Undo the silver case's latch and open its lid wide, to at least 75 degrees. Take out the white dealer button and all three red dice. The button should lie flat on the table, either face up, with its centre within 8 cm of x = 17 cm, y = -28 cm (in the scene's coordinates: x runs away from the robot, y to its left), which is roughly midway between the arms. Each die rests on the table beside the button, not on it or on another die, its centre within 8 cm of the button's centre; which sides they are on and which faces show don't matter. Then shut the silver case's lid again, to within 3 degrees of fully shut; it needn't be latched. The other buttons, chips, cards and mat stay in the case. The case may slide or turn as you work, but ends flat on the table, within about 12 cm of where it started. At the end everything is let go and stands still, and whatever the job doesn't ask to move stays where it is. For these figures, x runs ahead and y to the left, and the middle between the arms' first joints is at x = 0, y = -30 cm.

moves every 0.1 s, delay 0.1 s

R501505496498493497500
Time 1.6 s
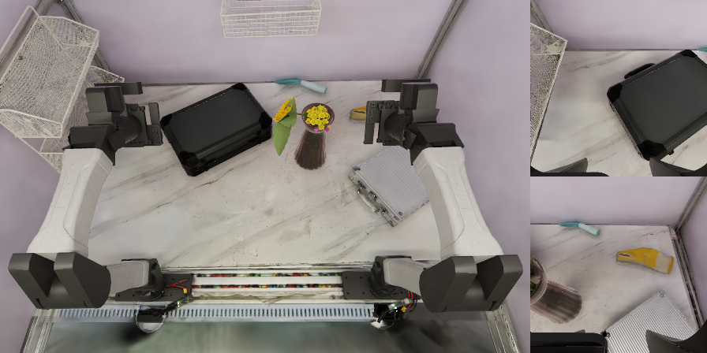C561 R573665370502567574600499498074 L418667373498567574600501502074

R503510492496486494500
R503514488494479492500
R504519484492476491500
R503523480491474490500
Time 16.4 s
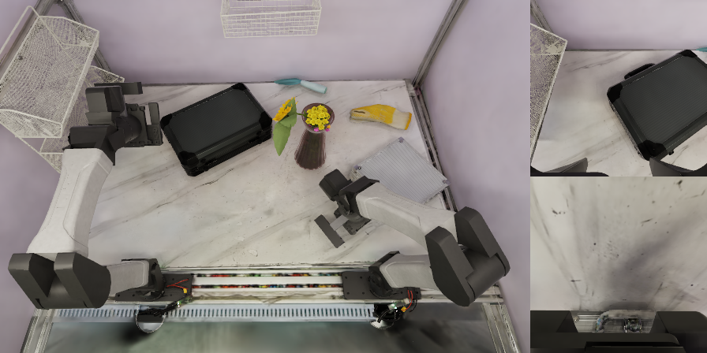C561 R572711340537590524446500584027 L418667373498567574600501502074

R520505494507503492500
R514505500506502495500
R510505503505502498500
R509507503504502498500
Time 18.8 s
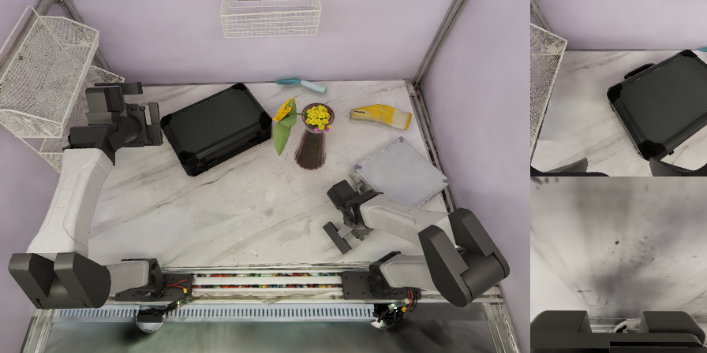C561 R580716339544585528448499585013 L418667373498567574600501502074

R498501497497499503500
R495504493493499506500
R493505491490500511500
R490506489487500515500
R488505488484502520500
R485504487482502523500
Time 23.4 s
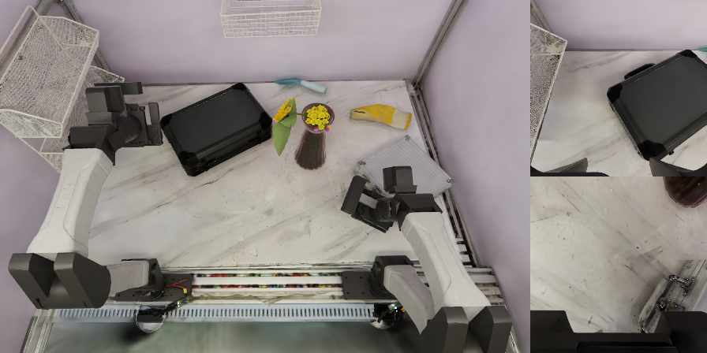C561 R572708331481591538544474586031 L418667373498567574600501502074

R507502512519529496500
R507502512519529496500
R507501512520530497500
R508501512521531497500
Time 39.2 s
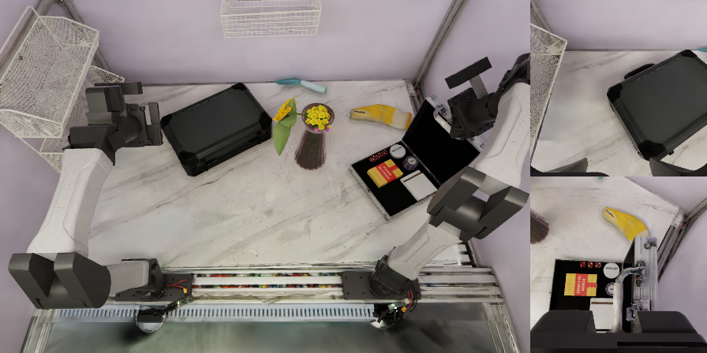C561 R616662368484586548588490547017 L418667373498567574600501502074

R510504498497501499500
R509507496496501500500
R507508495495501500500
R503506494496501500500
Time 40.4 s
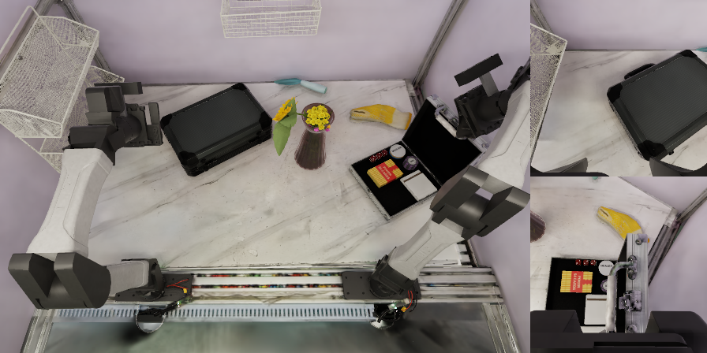C561 R620659366486586549588488547023 L418667373498567574600501502074

R455489490506484501500
R455499495504484502500
R454514501500481502500
R458522505497481500500
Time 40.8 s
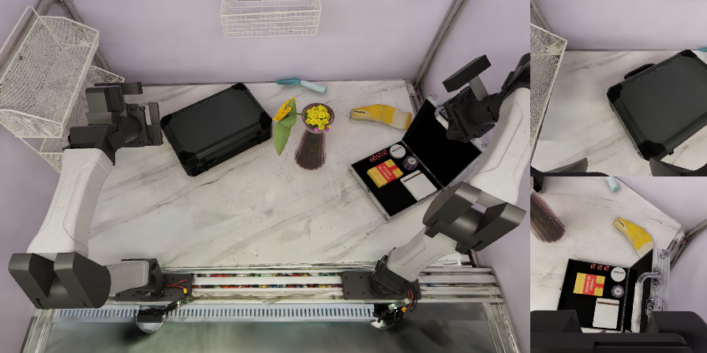C561 R609656363480584550581486557023 L418667373498567574600501502074

R471516506499485498500
R478518509498486493537
R485523511497487488537
R487533514494486484524
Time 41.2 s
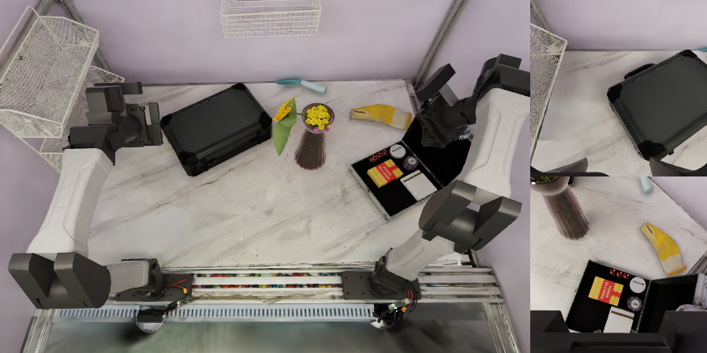C561 R599663365472587541570490570046 L418667373498567574600501502074

R488538517493485482500
R496529514495490486500
R502532516494491485500
R503536518493490484500
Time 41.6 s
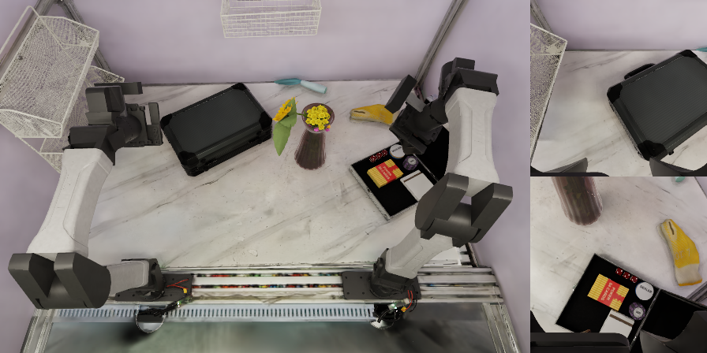C561 R594673369479593529557488581060 L418667373498567574600501502074

R503529514494492487500
R502533516495494489500
R506534518497499489500
R506531517499500491500
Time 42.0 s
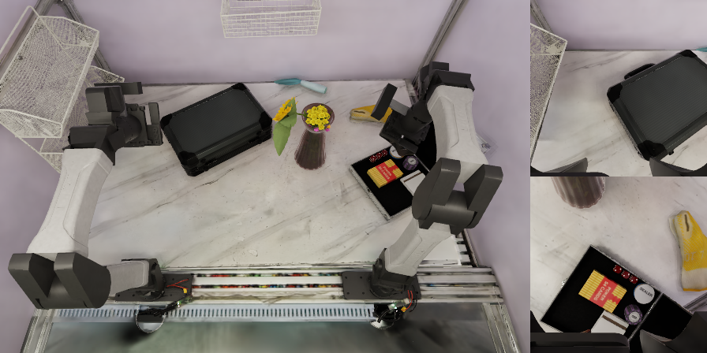C561 R594682374487597521549488586060 L418667373498567574600501502074

R508534521499503492500
R511535524500505492500
R512532523501507493500
R511531521501507494500
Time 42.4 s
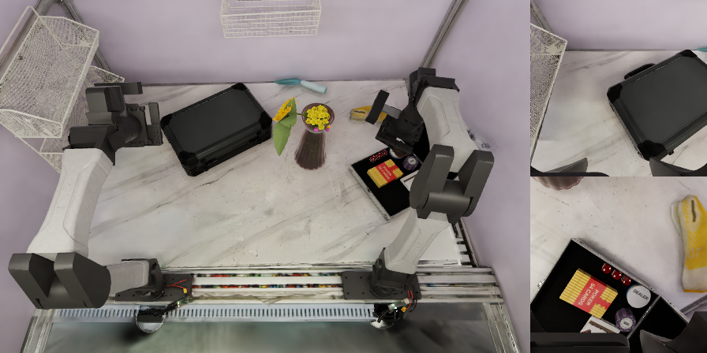C561 R597692379495598518549487586060 L418667373498567574600501502074

R509526517501507495500
R508523516501506495500
R507520513501506496500
R505516512501505496500
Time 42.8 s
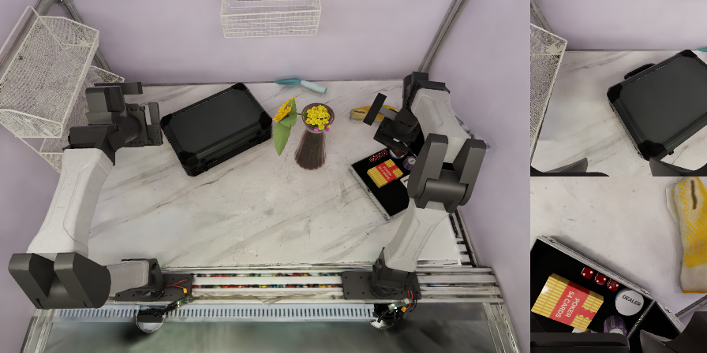C561 R600700384500598517551485584060 L418667373498567574600501502074

R503511509501504497500
R503508509502504498500
R502507510502503498500
R502506511502503498500
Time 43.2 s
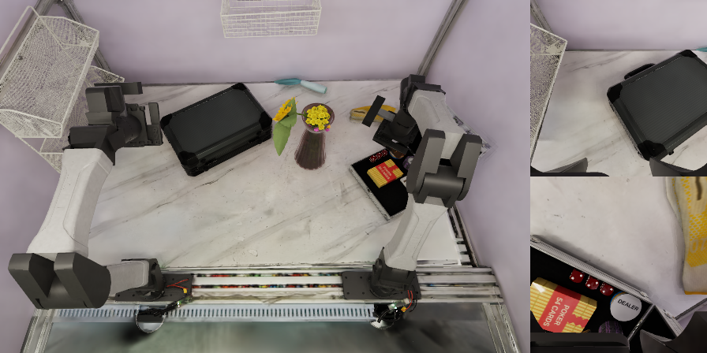C561 R602704385503599516553485583060 L418667373498567574600501502074

R502507511502503499500
R502506511502503499500
R501504509502503499500
R500502508502502499500
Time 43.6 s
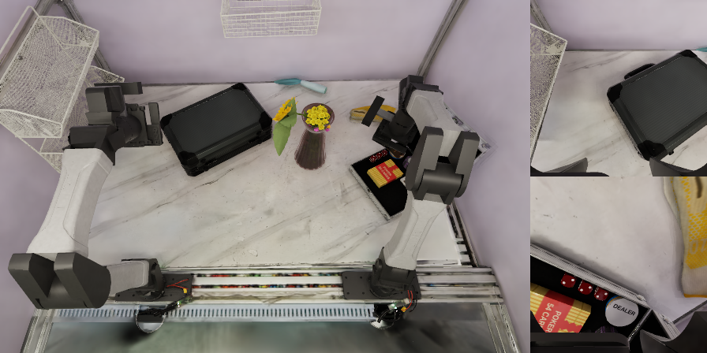C561 R603707387504599516554485583060 L418667373498567574600501502074

R500501506502502499500
R499500505502502499500
R499500505502502499500
R499500505
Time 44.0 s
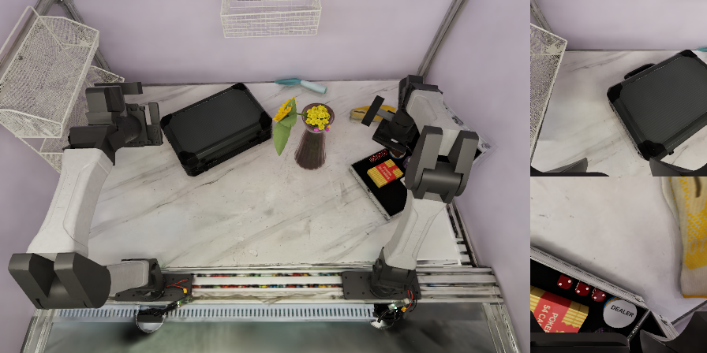C561 R603707388505599516554484583060 L418667373498567574600501502074

R499500504
R499501503
R499500502
R499500502
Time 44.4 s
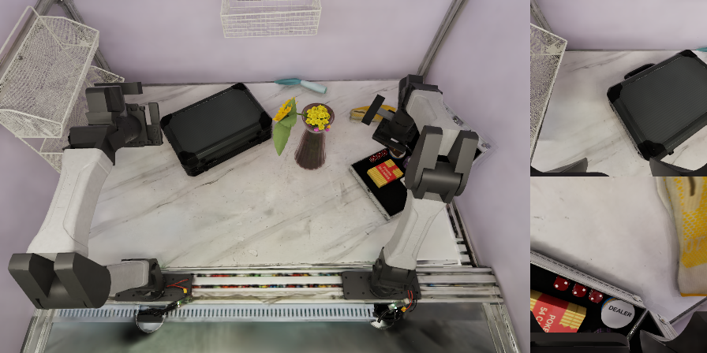C561 R604707388505598517556483581060 L418667373498567574600501502074

R499500502
hold
hold
hold
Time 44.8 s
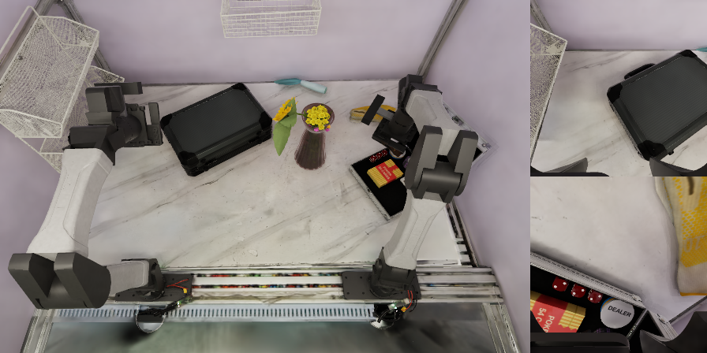C561 R604707389506598517556483581060 L418667373498567574600501502074

hold
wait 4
R499506501
R498512503500499501500
R499516502
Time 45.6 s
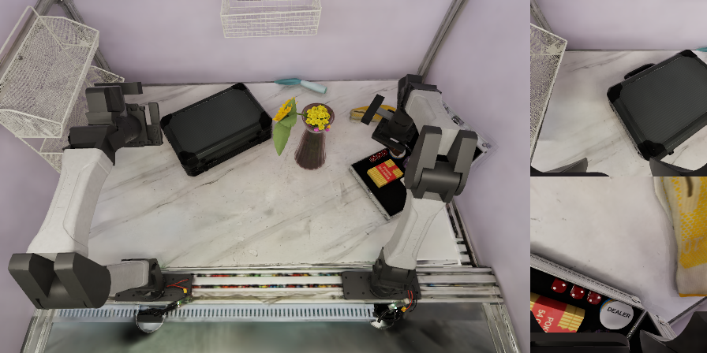C561 R603707389506598517556482581060 L418667373498567574600501502074

R499519499498499501500
R499516495497499501500
R498516494497499502500
R498517493497499502500
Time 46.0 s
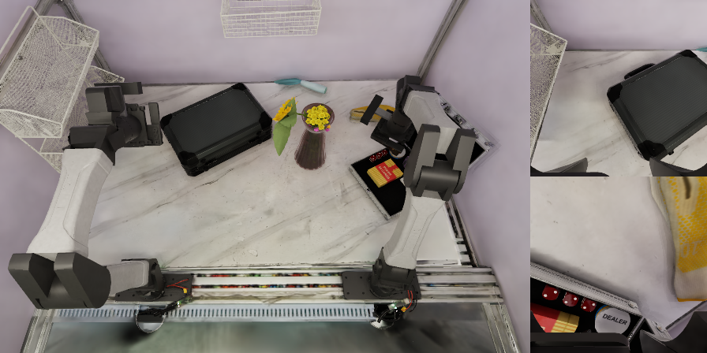C561 R604709391506598519556481581059 L418667373498567574600501502074

R498517494498499502500
R498516494
R498515494
R499514494
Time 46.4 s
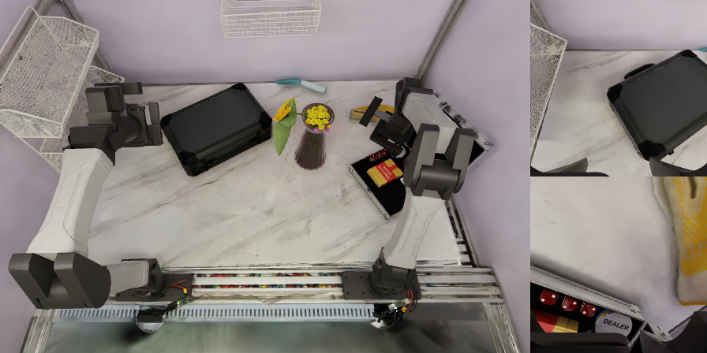C561 R604711391506598519556481581059 L418667373498567574600501502074

R499514494
R499515494
R499516493497499501500
R498517491497499501500
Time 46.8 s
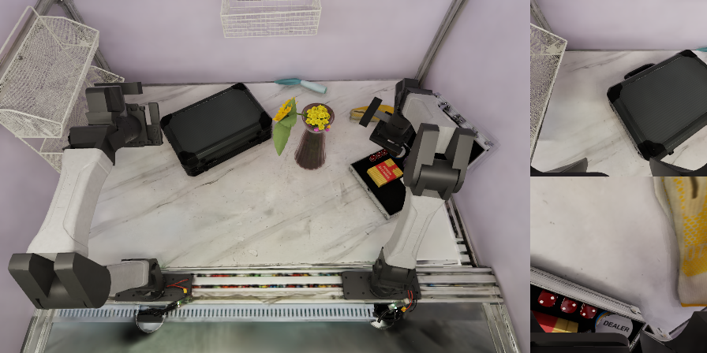C561 R604712391506598519555481581059 L418667373498567574600501502074

R498515491497499501500
R498513491497499501500
R498510492496499501500
R498509491496500501500
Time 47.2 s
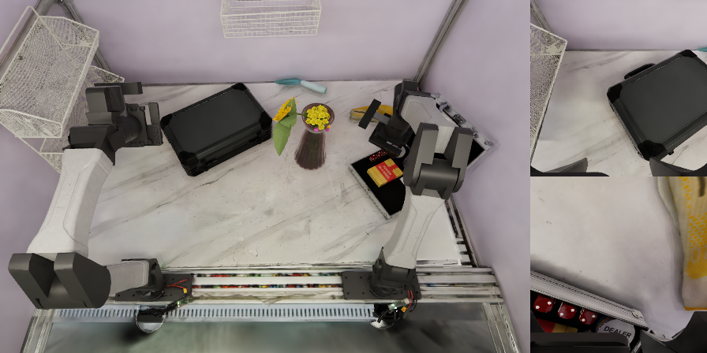C561 R604714391506598520555480581059 L418667373498567574600501502074

R498508491496500501500
R498508491496500501500
R498508491496500501500
R498507491497500501500
R499507491497500501500
R498507491497500502500
R498507492497500502500
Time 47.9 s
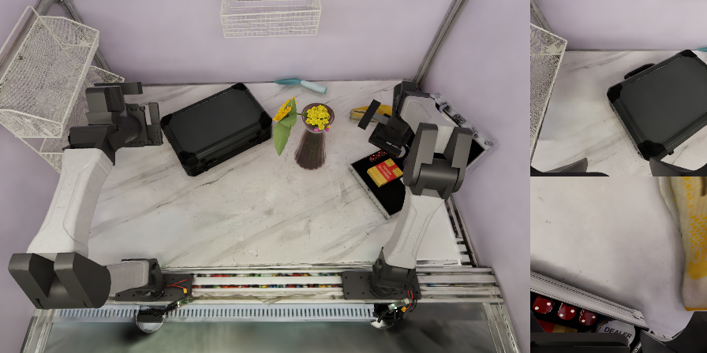C561 R604715391507598520555480581059 L418667373498567574600501502074

R498507492496500502500
R498502492497500502500
R498498492497500502500
R498492491497500502500
R497487490497500502500
R498481491497500502500
R498476492498500502500
R500475497
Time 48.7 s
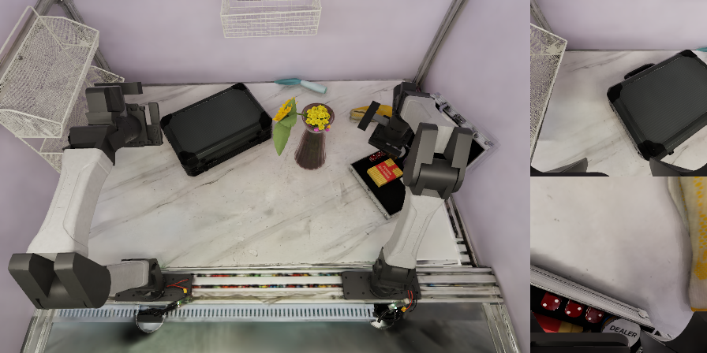C561 R603715389505599516555484582059 L418667373498567574600501502074

R501476502503501500500
R502482502503501499500
R502486501503501499500
R502489501503501499500
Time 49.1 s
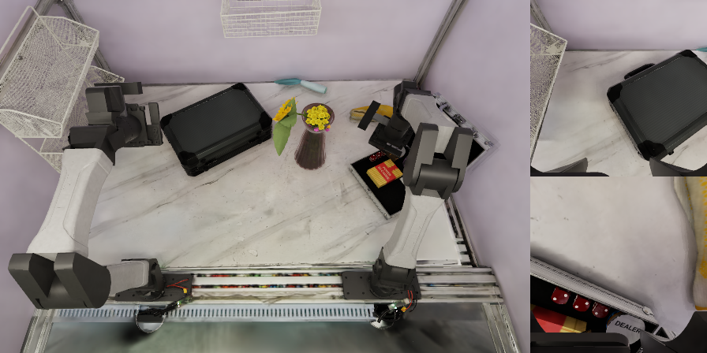C561 R602714388504599514555486582059 L418667373498567574600501502074

R501492501503501500500
R501495500
R501494500
R502494501503501499500
R502495502503501499500
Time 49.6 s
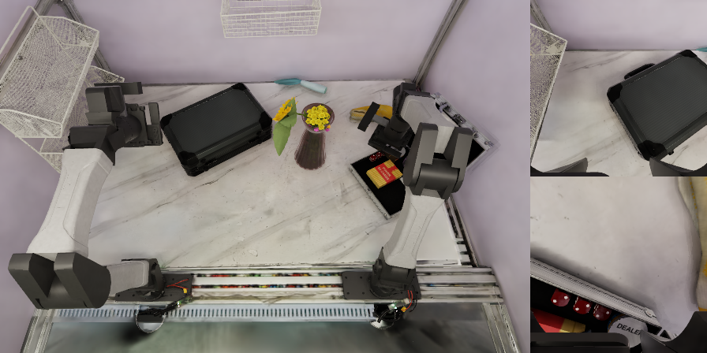C561 R602715388504599514555486583059 L418667373498567574600501502074

R502496502503501499500
R502497502503501499500
R502497502503501500500
R501497502
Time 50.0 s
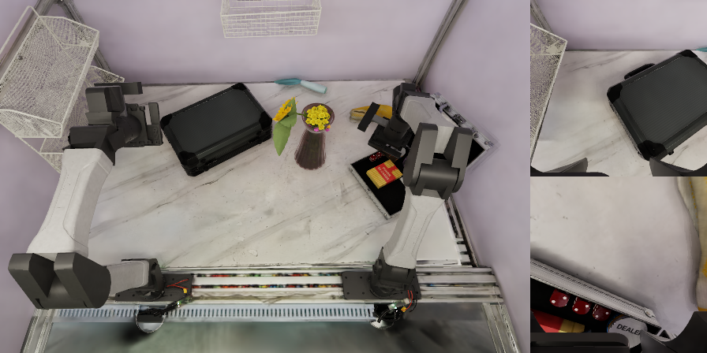C561 R602715388505599514555485582059 L418667373498567574600501502074

R501496502
R501496501
R501496502
R501496501
R501496501
R501496502
R501496501503501500495
R501496501503501500495
R501496501502501500490
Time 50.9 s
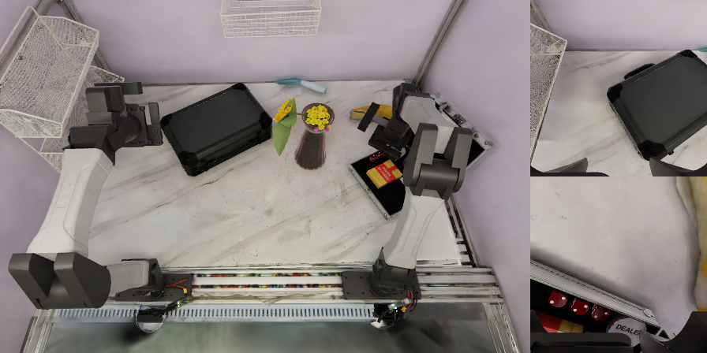C561 R603715389506599515555484582054 L418667373498567574600501502074

R499496498501500501494
R499497498501500501495
R498497495
R499497496
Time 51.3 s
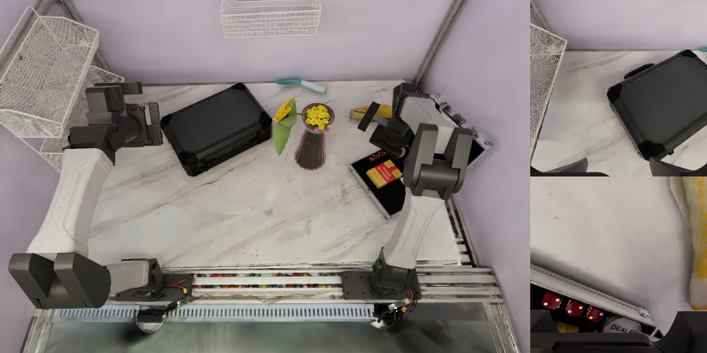C561 R603715389506598517555482582046 L418667373498567574600501502074

R499497497
R498497497
R498497498
R499498498
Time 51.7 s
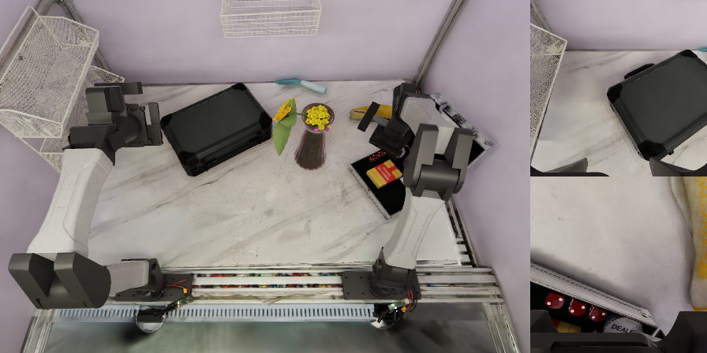C561 R603715389506598517555483582046 L418667373498567574600501502074

R501498499
R501498500
R501498501
R502498502
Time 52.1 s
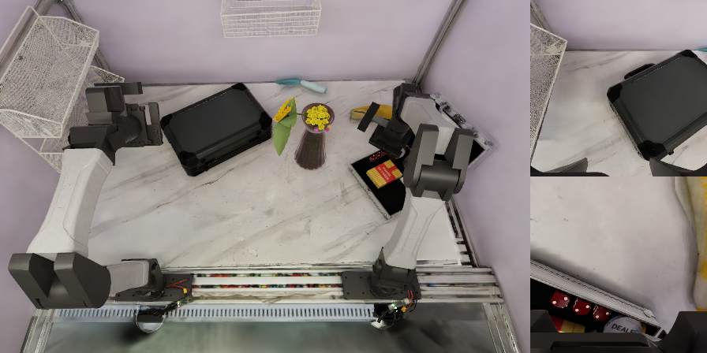C561 R602715388504599516555484582046 L418667373498567574600501502074

R502498502
R502498502
R502498502
R502498502
R502498502
R501498502
R502498502
R501498502
R501498502
R501499502
R501499502
R501499502
R501499502
R501499502
R500499502
R500499502
R501499501
R501499501
R501499501
hold
R501496501
R500493501
R500489501500500500516
R500486501500500500516
R501484501501501500509
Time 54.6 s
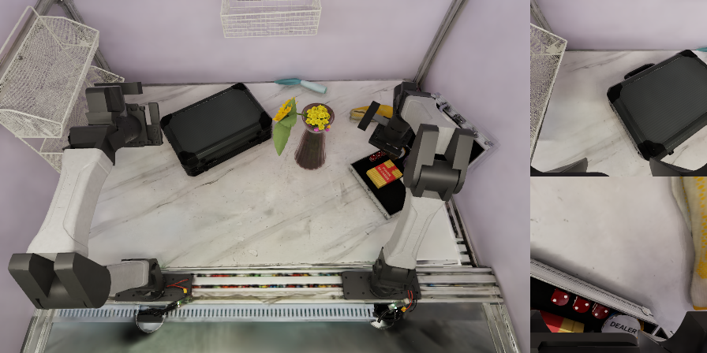C561 R602713389504599517555484582060 L418667373498567574600501502074

R500485500
R500486499
R500487500
R500490500
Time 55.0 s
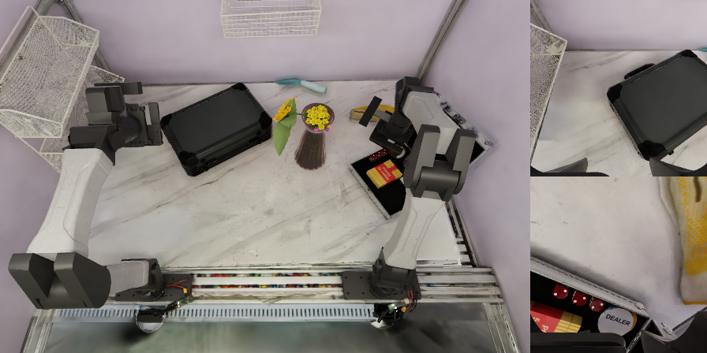C561 R602709390505598517555483582062 L418667373498567574600501502074

R500494498
R500497497
R499498497
R499498498
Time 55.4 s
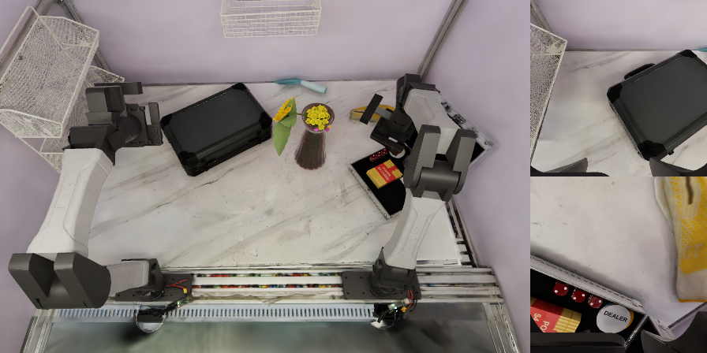C561 R602708390505598518554483582062 L418667373498567574600501502074

R500498498
R500498499
R500498500
hold
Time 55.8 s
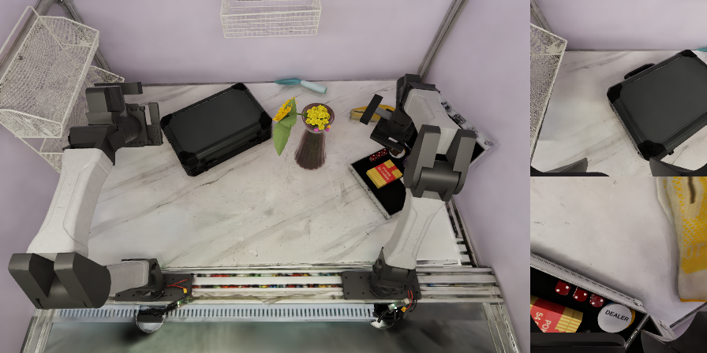C561 R602707390504598517555483582062 L418667373498567574600501502074

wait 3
R501505499
R501511499
R501516498
R500520496499501500500
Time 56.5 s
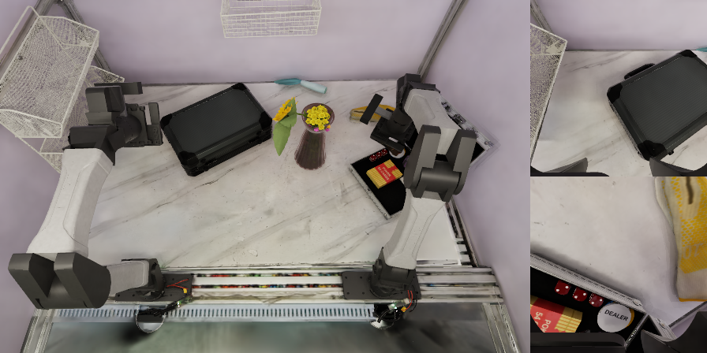C561 R602708390505598518554483582062 L418667373498567574600501502074

R500518496
R501515498
R501514500
R500516499
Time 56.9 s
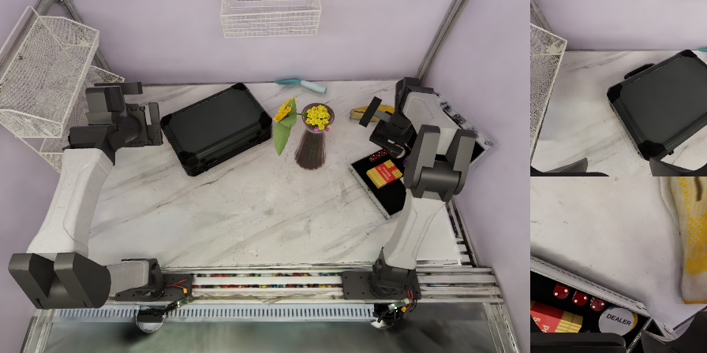C561 R602710390505598518555483582062 L418667373498567574600501502074

R500517498
R500518497
R500518497499501501500
R500519496
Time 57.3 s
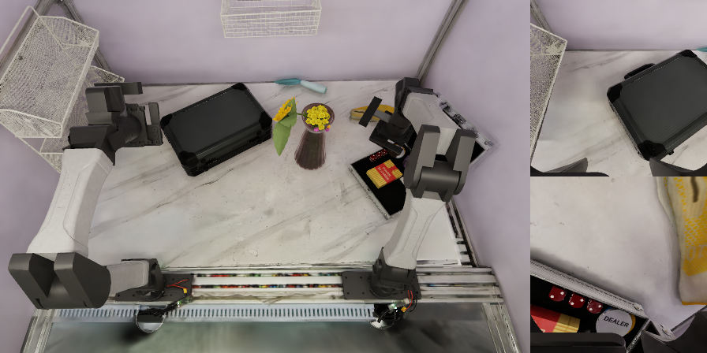C561 R603710390505598519555481582062 L418667373498567574600501502074

R500519496
R500518496
R500518496497501501500
R500518495497501501500
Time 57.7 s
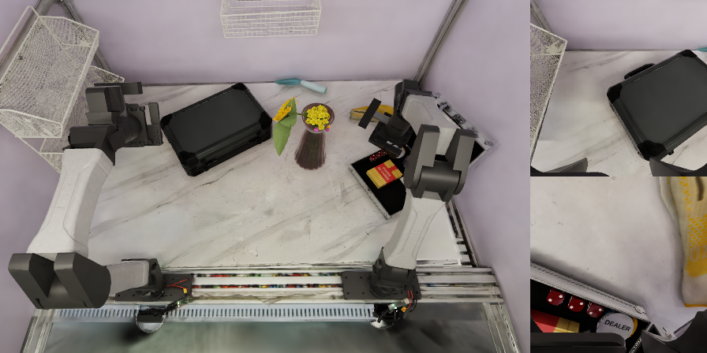C561 R602712390505598519555481581062 L418667373498567574600501502074

R500517495497501501500
R500517495497500501500
R500517495497500501500
R500517494496500501500
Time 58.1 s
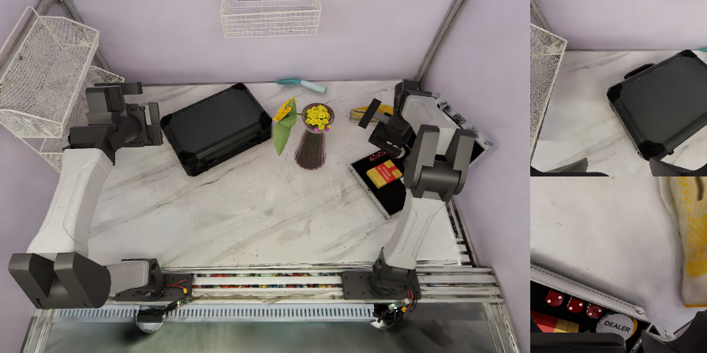C561 R603712390505598520555481581062 L418667373498567574600501502074

R500516495496500501500
R500515495497500501500
R500513496
R500511497
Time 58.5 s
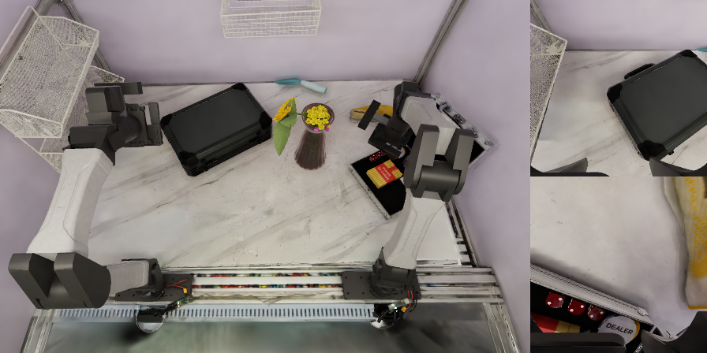C561 R602714389505598519555482581062 L418667373498567574600501502074

R500506499
R500503501
R500503500
R500503500499500500495
R500503500499500500495
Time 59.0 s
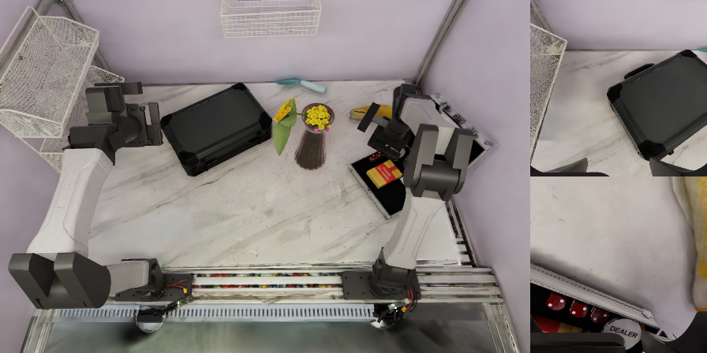C561 R602715389505598518555483582062 L418667373498567574600501502074

R500503501499500500490
R501502503500500500490
R501502503500500500495
R502502503501500499490
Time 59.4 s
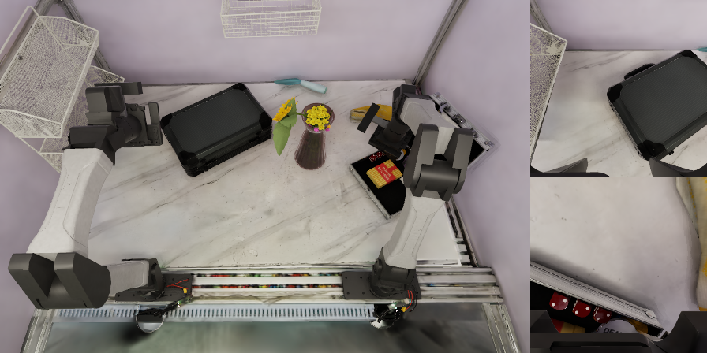C561 R602716388505599516556484581047 L418667373498567574600501502074

R501502502501500500495
R500501502501500500495
R500496502501500500491
R500491502502500500495
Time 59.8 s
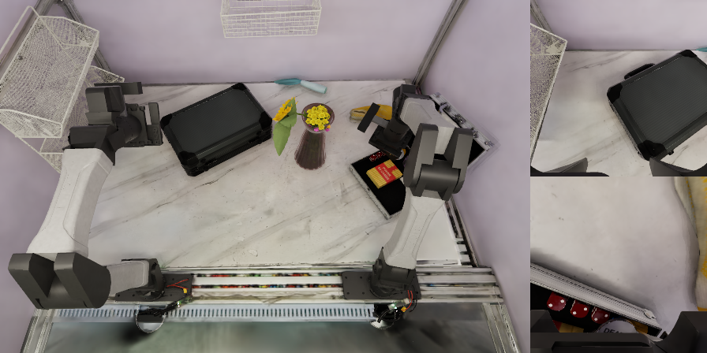C561 R602716388505598517556483581046 L418667373498567574600501502074

R500483501502500500495
R500474501502500500495
R498466496502500500505
R495460491
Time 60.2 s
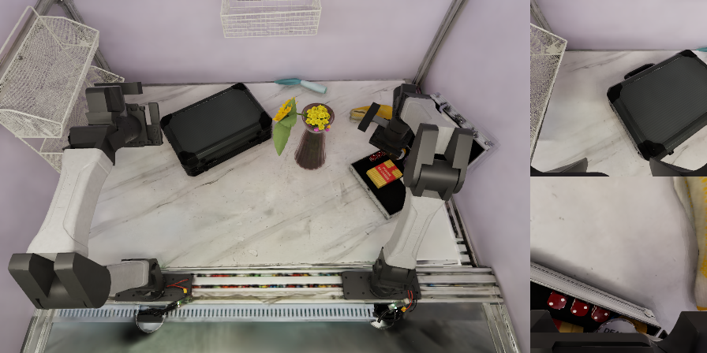C561 R603715388505599516556484581045 L418667373498567574600501502074

R493462486
R492463485
R491466487503499499500
R491472486
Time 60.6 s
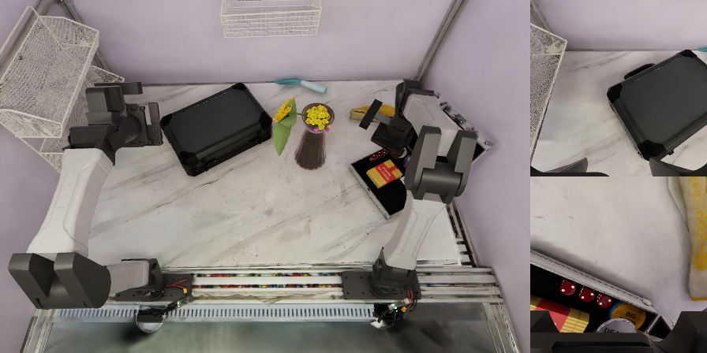C561 R602709387505598517556483581045 L418667373498567574600501502074

R492477485
R490479485
R490477485
R491477489
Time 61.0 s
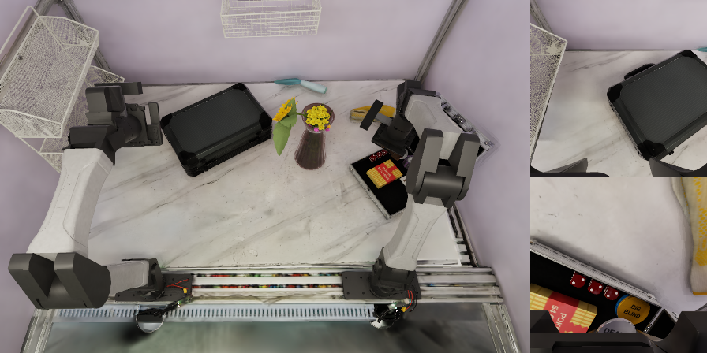C561 R602708384505599516556484581045 L418667373498567574600501502074

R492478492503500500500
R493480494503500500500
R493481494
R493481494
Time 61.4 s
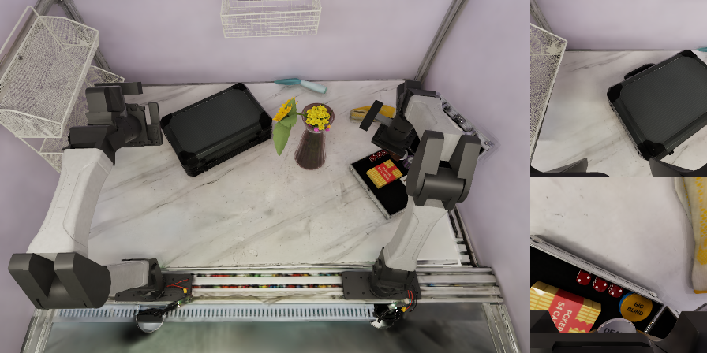C561 R601707383505599516556484581045 L418667373498567574600501502074

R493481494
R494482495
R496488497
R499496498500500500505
